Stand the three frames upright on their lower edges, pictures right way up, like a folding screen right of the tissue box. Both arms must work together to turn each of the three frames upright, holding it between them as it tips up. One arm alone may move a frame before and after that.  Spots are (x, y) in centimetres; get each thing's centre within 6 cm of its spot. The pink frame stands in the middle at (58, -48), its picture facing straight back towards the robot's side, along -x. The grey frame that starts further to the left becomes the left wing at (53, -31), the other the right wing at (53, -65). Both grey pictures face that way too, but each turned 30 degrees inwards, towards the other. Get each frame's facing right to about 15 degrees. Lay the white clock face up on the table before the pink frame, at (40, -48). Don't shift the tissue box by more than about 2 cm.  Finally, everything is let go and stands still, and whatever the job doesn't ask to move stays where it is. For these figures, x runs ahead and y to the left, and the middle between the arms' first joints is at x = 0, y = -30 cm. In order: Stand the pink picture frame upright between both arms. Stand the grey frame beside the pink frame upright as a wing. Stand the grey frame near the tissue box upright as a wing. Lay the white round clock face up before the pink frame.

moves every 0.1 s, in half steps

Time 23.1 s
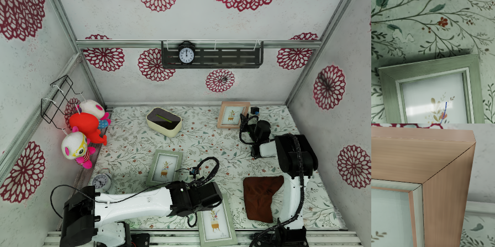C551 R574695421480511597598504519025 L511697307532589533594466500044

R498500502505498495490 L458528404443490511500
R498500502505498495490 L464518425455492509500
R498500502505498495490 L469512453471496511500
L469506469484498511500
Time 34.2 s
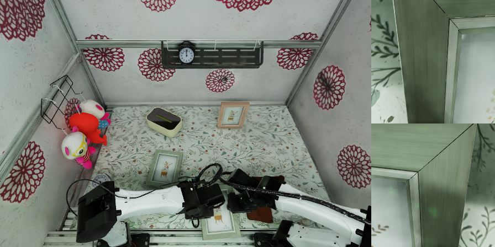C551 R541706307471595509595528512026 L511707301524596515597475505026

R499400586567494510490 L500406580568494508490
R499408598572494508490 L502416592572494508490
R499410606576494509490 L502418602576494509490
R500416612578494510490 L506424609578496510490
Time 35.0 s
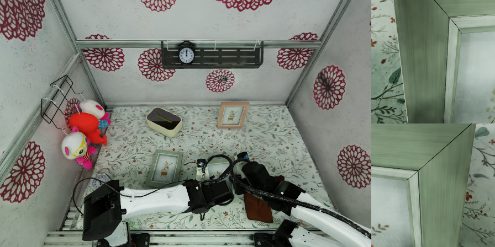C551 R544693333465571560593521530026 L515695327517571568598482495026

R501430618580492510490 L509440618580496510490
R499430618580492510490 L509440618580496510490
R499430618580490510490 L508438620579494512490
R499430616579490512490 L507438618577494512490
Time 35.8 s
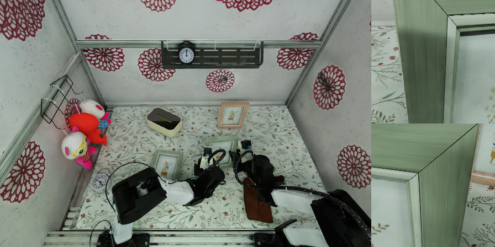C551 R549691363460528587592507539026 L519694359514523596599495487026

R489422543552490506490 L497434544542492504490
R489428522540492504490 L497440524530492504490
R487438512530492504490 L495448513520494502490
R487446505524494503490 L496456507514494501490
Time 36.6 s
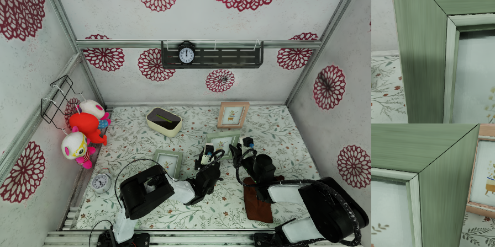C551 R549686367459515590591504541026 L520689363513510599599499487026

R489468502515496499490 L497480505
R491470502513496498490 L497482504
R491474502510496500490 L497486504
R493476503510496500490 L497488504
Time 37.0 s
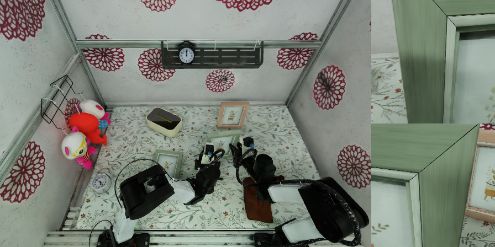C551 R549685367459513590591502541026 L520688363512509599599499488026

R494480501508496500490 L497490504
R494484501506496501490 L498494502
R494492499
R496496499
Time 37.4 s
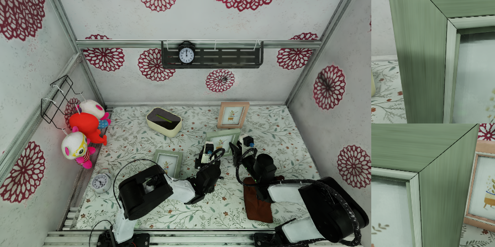C551 R548683368458510590591500542026 L519686363510508599599499490026

hold
L500504500
L500504500
L502504500
L502504500
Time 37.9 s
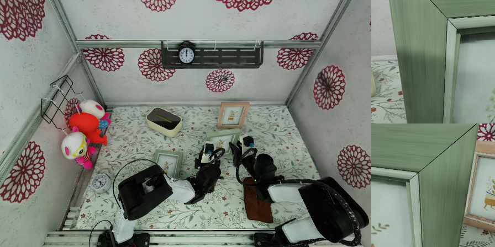C551 R548683368458510590591500542026 L519686363510508599599499490026

L502504500
L502504500
L500504500
L500504500
hold
L498504502500500500519
L500504500500500500519
L500504500500500500517
L503498496
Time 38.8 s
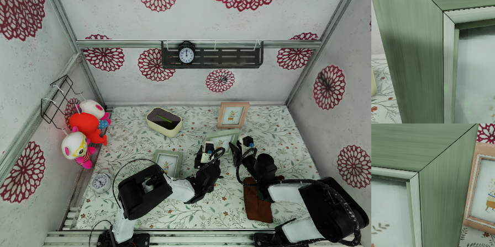C551 R548682367456510589590499544026 L519687364511510599599501489043

R502502500497504505490 L503496496
R502502500497504505490 L503496496
R502502500497504505490 L503496496
L503496496
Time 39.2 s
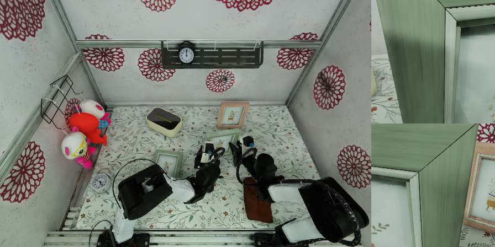C551 R548682367456510589590500544026 L519687364511509599599500489044

L502494490
L502494482498500498500
R517504507 L500490469496500499500
R534504515 L499484457492500498500
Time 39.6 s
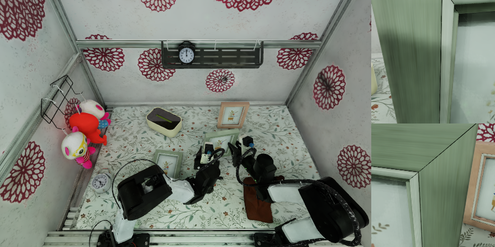C551 R547682367454509588589502546026 L518687363510510599599500490044

R569508532498508498490 L490478449488500498500
R600516549498512498490 L487478444484500497500
R626522564497514495490 L466494454474502499500
R633524570499512496490 L448510465463504501500
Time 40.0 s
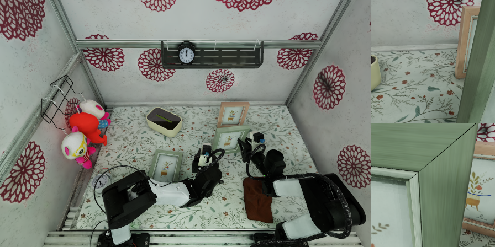C551 R562683374459509591591504541026 L515682356511517598599497489044

R635518570501518494490 L425528477448508504500
R635516568501524494490 L411542488438510504500
R632518565501536494490 L395556493426512503500
R634520564499546494490 L390570488418516504500
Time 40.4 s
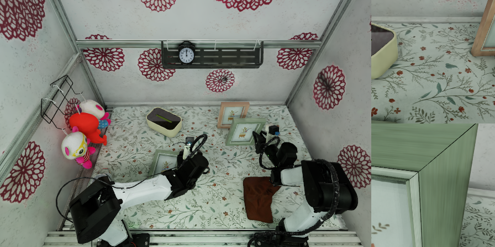C551 R581685385469508595595504531026 L499683358513541590599491490044

R635524560499558494490 L392576480409522504500
R641526559497570493490 L397572475408524502500
R644528554497574493490 L406560471407528497500
R645528548497576495490 L415544468409530494500
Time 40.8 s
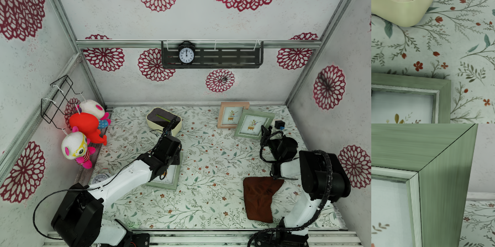C551 R595687394492507599600503508026 L477692361514574565599487493044

R634530535495570497490 L417538467410532492500
R619532526495562497490 L418542463410534492500
R594540511495548497490 L427544459416534493500
R575552503494538499490 L436538452424532491500
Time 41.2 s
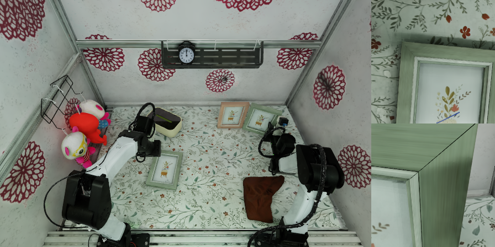C551 R605689399513507599599502487026 L458698363519593531598482494044

R560552496494528499490 L462522454441530490500
R550542494496522499490 L478510457455524491500
R546522493498520498490 L497500463471520492500
R544512495498518498490 L509496467481514494500
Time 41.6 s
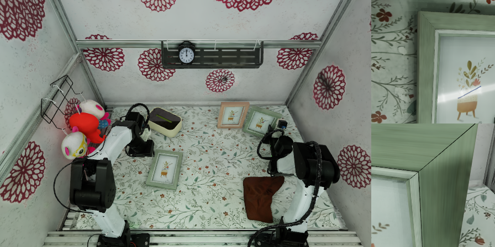C551 R607694399516508598599502484026 L452701360523597511597478490044

R544512493498518498490 L513494476487510495500
R542514492496518497490 L513494484491508496500
R542516492496518497490 L513494488493506496500
R542518494495518497490 L512494490493504496500
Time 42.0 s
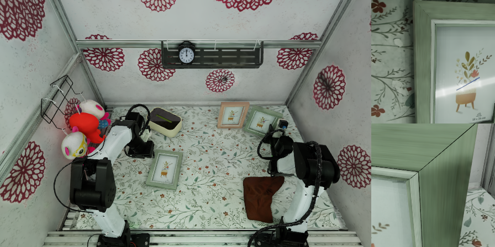C551 R608694399518507598598502482026 L453700359524597508597477488044

R536518495494516499490 L512496492495504497500
R523514497496510499490 L507498493
R511508498 L505500495
R502506500 L505500497
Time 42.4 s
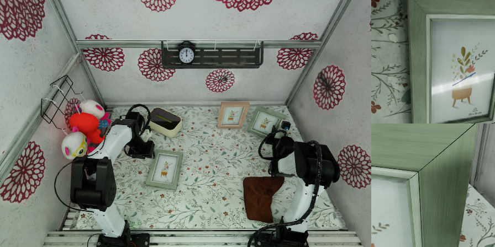C551 R612695398524509597597501476026 L453700358525597506596476488044

hold
hold
hold
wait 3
R498504500498500500519
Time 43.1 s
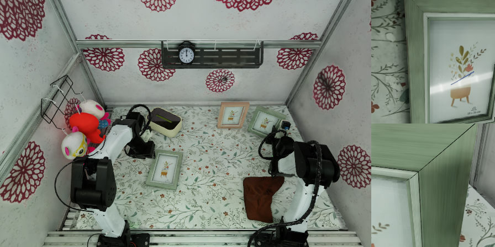C551 R612695398524509597597501476027 L454700358525597506596476488044

R498502500498500500519
R498502500498500500516
R498506498
R498508498
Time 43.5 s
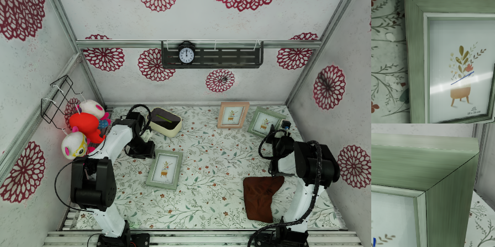C551 R612695398524508597597501476043 L454700358525597506596476488044

R498508498
R498508498
R498508498
R498508498
R498506498
R496502489
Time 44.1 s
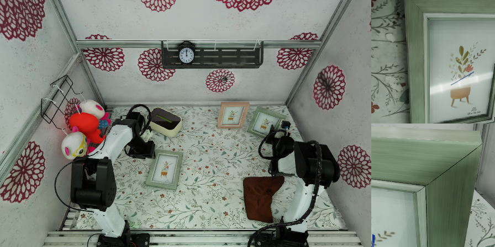C551 R612695398524509597597501476043 L454700358525597506596476488044

R495498483496500499500
R492492470494500501500
R490482459494500501500
R478474447491500504500
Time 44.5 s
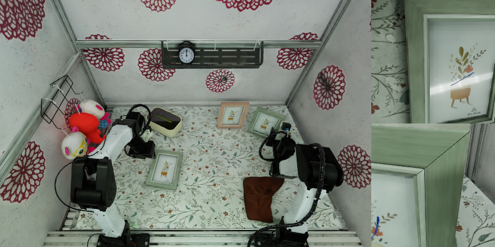C551 R611695394524513596597500476043 L454700358525597506596476488044

R468476438487500505500
R431490439476496509500
R397502443467494514500
R376520448458494518500
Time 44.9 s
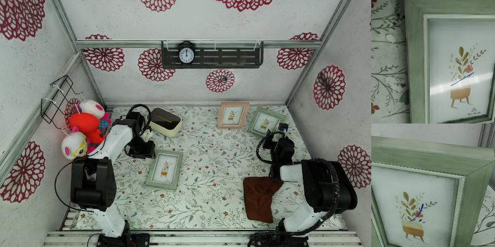C551 R599688386519520596598501480043 L454700358525597506596476488044

R376538446451496521500
R382552446445500521500
R388550449445502521500
R383536452447502520500
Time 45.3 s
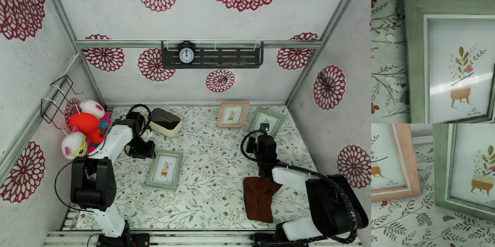C551 R576691380509543590599506487043 L454700358525597506596476488044

R380530447447502520500
R375528442443504521500
R371530439441504521500
R370536437439504518500
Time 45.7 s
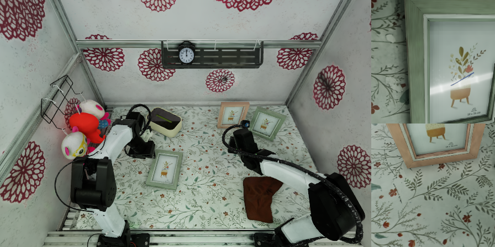C551 R551690375498563578599514491043 L454700358525597506596476488044

R371550431435502518500
R372550427434500515500
R366544428435500518500
R361536429437498520500
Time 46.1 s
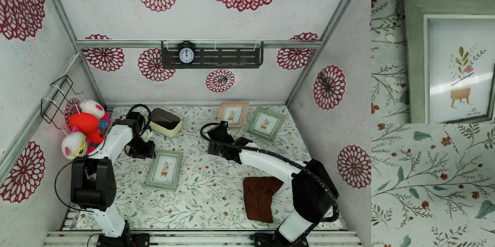C551 R527694369488581558597521491043 L454700358525597506596476488044

R360534427437498520500
R360534425437496518500
R361532423436496516500
R374532426440496512500
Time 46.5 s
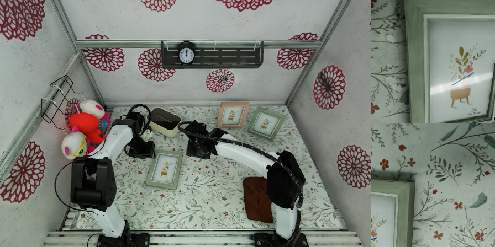C551 R502696363476590536595529490043 L454700358525597506596476488044

R392530429447498512500
R427528438456500507500
R451522449463500503500
R477518463474502499500
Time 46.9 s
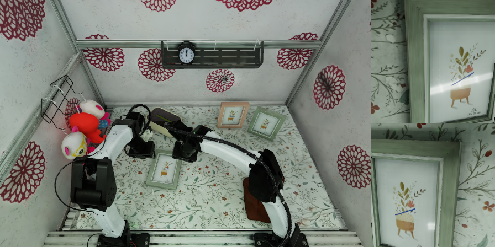C551 R488698357470593520593533487043 L454700358525597506596476488044

R491516472482502496500
R501518476487502495500
R500516480489502496500
R499516484491502496500
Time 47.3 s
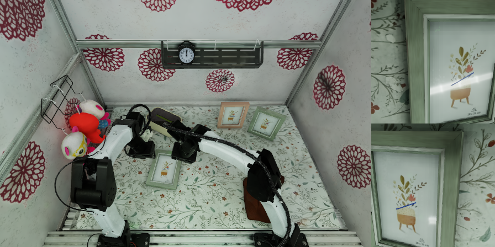C551 R488699356470594517593532485043 L454700358525597506596476488044

R499514485491502496500
R498512487492500498500
R498510491
R501504496
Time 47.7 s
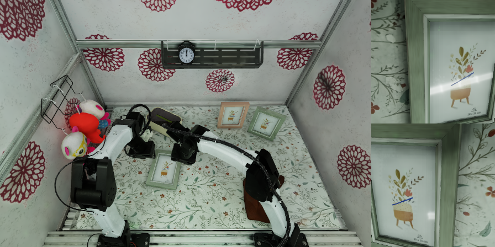C551 R488700354471595513594531484043 L454700358525597506596476488044

hold
hold
hold
hold
R500516502496500499506 L502514502496500501514
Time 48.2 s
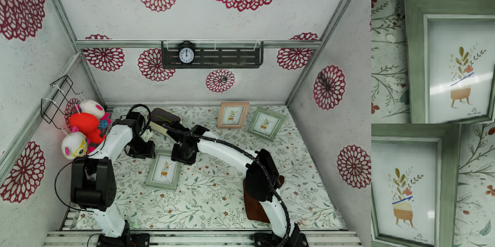C551 R488700354471595513594531484044 L454700358525597506596476488047

R497530505492498498506 L501528504491502502514
R492556511482496496500 L506558511484504507508
R489574514476494497500 L507582516477506512500
R491574513478492500500 L507584516480506510500
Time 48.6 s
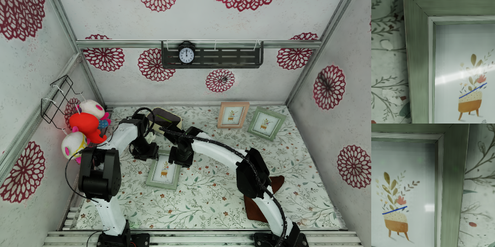C551 R485710354473596504595527483048 L455710360522598496597478488057

R502568511480492500500 L504578513484506509500
R506546509487494502500 L498558508493502507500
R500532510495496503500 L498544508
R498520510501496504500 L499534506
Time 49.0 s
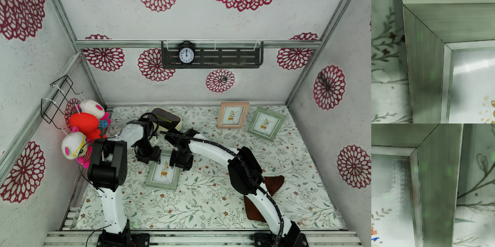C551 R485719355474596496595525482048 L455719362518598491597481487057

R498518510503496505500 L498532498
R503518507 L498528489
R505514503 L497522485
R505508505 L497516485
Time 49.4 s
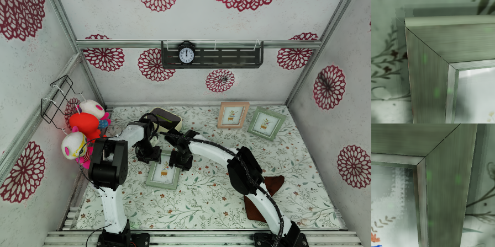C551 R485721355473596497595527482048 L455721363518598493597481487057

R507508504 L497514485
R507508504 L497514483
R508508502 L497514483
R507506504 L497512483
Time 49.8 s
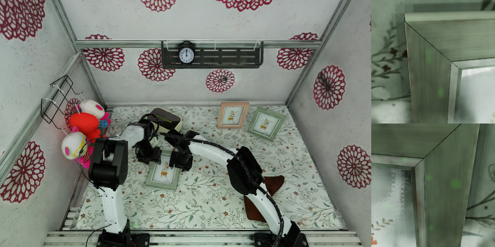C551 R485722355473596497595526483048 L455722362518598492597481487057

R507502506 L498508489
R505498505 L499504494
R502498502
hold
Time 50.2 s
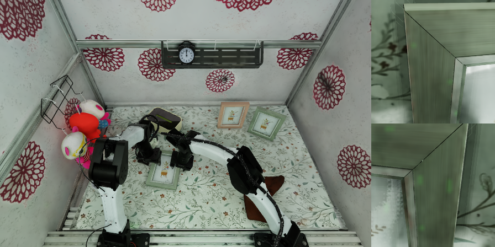C551 R486722356473596497595526484048 L455723361518598491597481487057

R498496498
R498496500
R498496500
R498496498
R498496500
hold
R498496500
R498496500
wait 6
R500500500500500500460 L500500498500500500460
R500502500500500500460 L500498498500500500460
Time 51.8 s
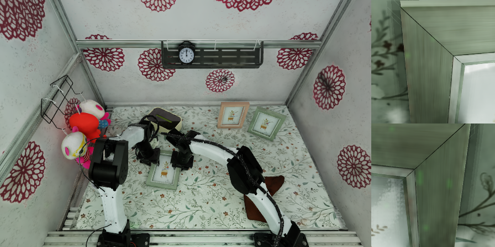C551 R486722356472596496595527484028 L456723361519598490597480487033

R500502500500500500470 L500496500500500500461
R502504500500500500475 L491496502501500504475
R502504500500500500475 L491498502502500502475
R502504500500500500475 L494496501500500502475
R502504500 L494498501
R500504500 L494496501
R500504500 L494496501
R500504500 L494498501
R500504498 L494496501
L496496501
R502504500 L498498502
R502504500 L498498502
R502504500 L496498499
L498498500
R500504498 L498498500
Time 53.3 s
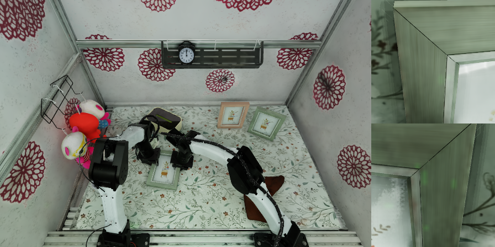C551 R485722356472596496595527484026 L456723361520598490597479487026

L498498502
hold
R502504498
R504504499
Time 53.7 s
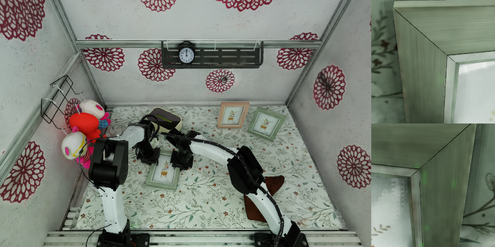C551 R485722356471596497595528484026 L456722361519598490597480487026

R504504499
R502494498 L500492500
R502484498 L500484498
R504466501504500499490 L502464498504500499490
R504448503508500500490 L504448501509498496490
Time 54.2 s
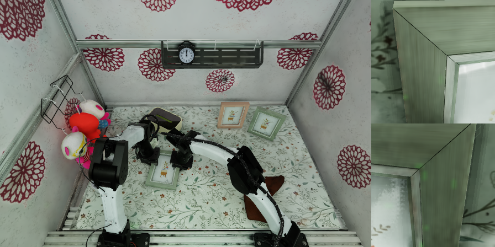C551 R485722356470595496594529483026 L455722360518598490597481487026

R509418506521498496490 L509418504522498494490
R514388513534498495490 L513388507534498493490
R526370522550498494490 L522370511551498492490
R536372524561498490490 L528374512561496490490
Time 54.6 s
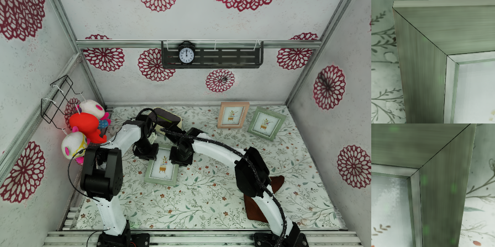C551 R485709356469595509594531489026 L456708361517598504598484486026

R543390527567498489490 L537396518568496487490
R545406540572498488490 L538408532574496486490
R543416550578496487490 L542420543578496487490
R545416558584496488490 L545420552584498486490
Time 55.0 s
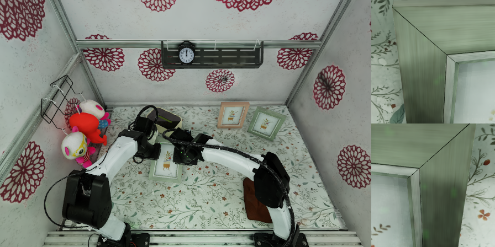C551 R490699356472589535595530500026 L461698360520593532598485484026

R547418562588496489490 L548424555588498487490
R548416565590496488490 L548424557590498488490
R547414569592496488490 L549424559592498488490
R547412569594496488490 L549422561595498486490
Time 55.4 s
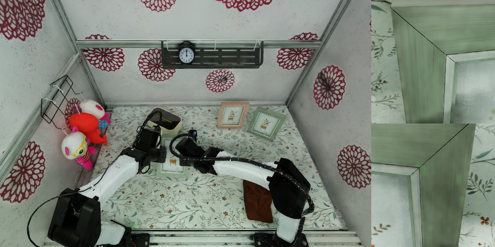C551 R497695360473573563596525512026 L468694363521576561597488481026

R546412566594496488490 L549422561597498487490
R544408564594496488490 L547420559596498489490
R543406562594496488490 L546420556596496489490
R543404560594496488490 L544420554596496489490
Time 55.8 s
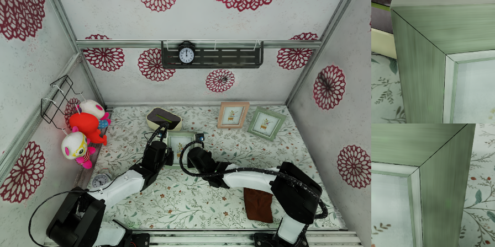C551 R505694366474547584596515521026 L476693368523549584597492478026

R537408550584496490490 L540424547588498489490
R524408542575494491490 L527424538579496492490
R505414534562492496490 L509428528566494495490
R497424524551492500490 L498434520555494499490
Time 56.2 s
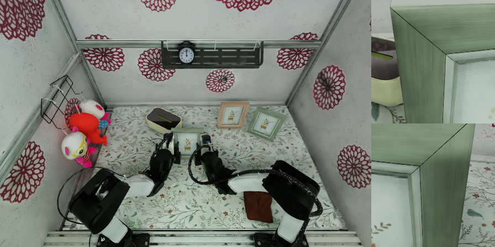C551 R512689371476523594597503524026 L483690373525523594597492476026

R491434516536494501490 L492442511542494502490
R486442509526494503490 L487450504532494504490
R485450505520494504490 L484458501524494505490
R485460503515496505490 L484466499519496506490
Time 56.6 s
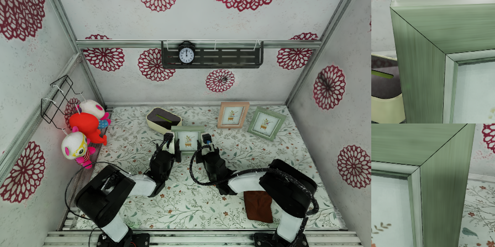C551 R513686373476515596597499525026 L483687374525514596597493476026

R487466504511496504490 L484472499517496506490
R485468503511496506490 L484474497515496505490
R487472502509496506490 L486478497513496507490
R489478502505496505490 L488484498509496506490
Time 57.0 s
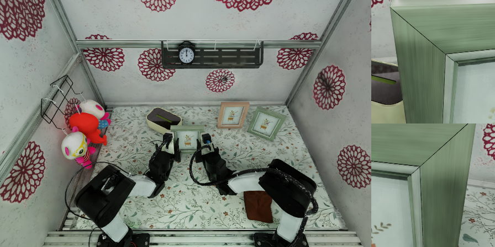C551 R512684373475512596597498526026 L483685374524511596597494476026

R491480502505498505490 L490486500509498506490
R491484502503498505490 L492490500507498506490
R491484502 L492490500505498505490
R491486502 L492494500
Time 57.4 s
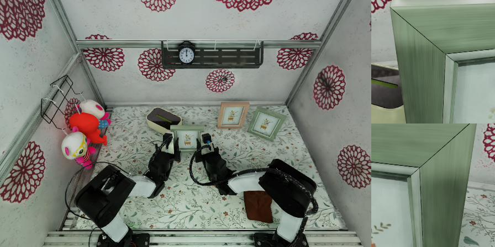C551 R512683373474511596597498526026 L482684374524509597597495477026

R493488503 L492494500
R494490501 L494496501
R496492501 L496500499
R496492501 L496502499
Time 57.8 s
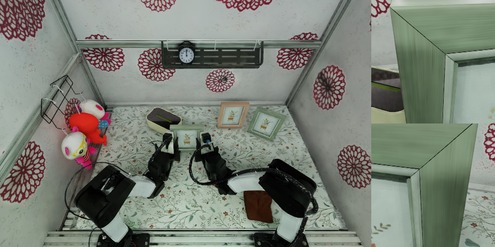C551 R512682373474511596596499526026 L482683374523507597597496477026

R498494500 L498504500
R498496500 L498504500
L500506500
L500506500
L500506500498500502519
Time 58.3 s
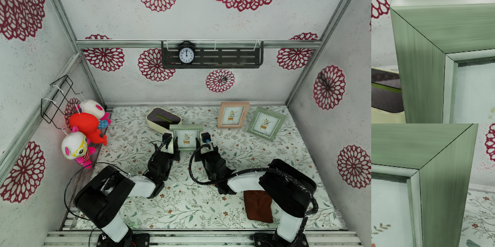C551 R511682373474511596596499527026 L482683374522507597597497478027

L500506500498500502519
L500506500498500500517
R502496500 L515488499501504486500
R504492501 L516482499504506482500
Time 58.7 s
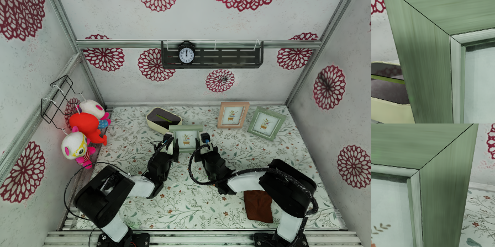C551 R511683373473512596596498527026 L479686374520511597598504480044

R504492501 L516482499503506484500
R502492500 L515482499503504484500
R502492500 L515484499505504487500
R502494500 L511482494504504491500
